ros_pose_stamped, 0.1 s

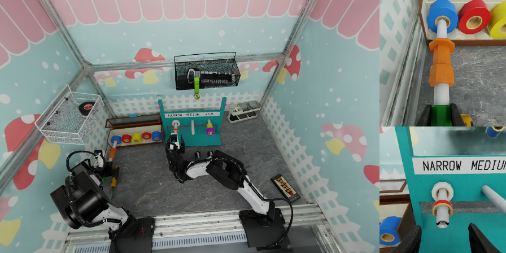R 407 91 152, 100 -3 0, -3 -100 -2, 57. L 318 486 60, 79 2 -61, 4 -100 1, 21. Camera -96 34 852, 64 -3 -77, -7 -100 -1
right_pose: {position: {x: 0.4071, y: 0.0914, z: 0.1520}, orientation: {x: 0.707, y: -0.018, z: 0.707, w: 0.005}}
right_gripper: {position: 0.0567}
left_pose: {position: {x: 0.3176, y: 0.4856, z: 0.0601}, orientation: {x: -0.897, y: -0.019, z: -0.441, w: 0.003}}
left_gripper: {position: 0.0209}

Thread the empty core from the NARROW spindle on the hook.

right_pose: {position: {x: 0.4072, y: 0.0916, z: 0.1496}, orientation: {x: 0.708, y: -0.018, z: 0.706, w: 0.007}}
right_gripper: {position: 0.0575}
left_pose: {position: {x: 0.3176, y: 0.4856, z: 0.0601}, orientation: {x: -0.897, y: -0.019, z: -0.441, w: 0.004}}
left_gripper: {position: 0.0000}
